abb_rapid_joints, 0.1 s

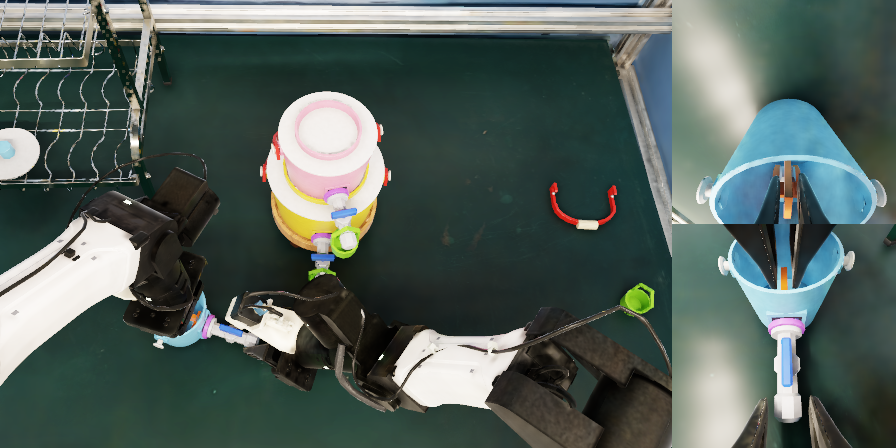R joints 54 104 40 25 -15 -11, 222 60 35, 23 74 -63, 95 -32 -2, 31. L joints -28 98 64 -55 2 -100, 255 160 59, -2 -3 -100, 95 -32 0, 13. Camera -4 4 866, 43 -6 -90, -3 -100 5
T_ROB_R: MoveAbsJ [53.6,104.5,39.6,24.6,-15.3,-11.2], vmax, fine, tool0;
T_ROB_R: g_MoveTo 30.7;
T_ROB_L: MoveAbsJ [-28.5,98.0,63.5,-55.2,2.5,-99.9], vmax, fine, tool0;
T_ROB_L: g_MoveTo 13.1;

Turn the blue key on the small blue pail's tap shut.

T_ROB_R: MoveAbsJ [52.1,96.6,35.6,20.4,-16.4,-12.2], vmax, fine, tool0;
T_ROB_R: g_MoveTo 31.9;
T_ROB_L: MoveAbsJ [-28.4,95.6,68.0,-61.9,2.3,-99.8], vmax, fine, tool0;
T_ROB_L: g_MoveTo 12.6;
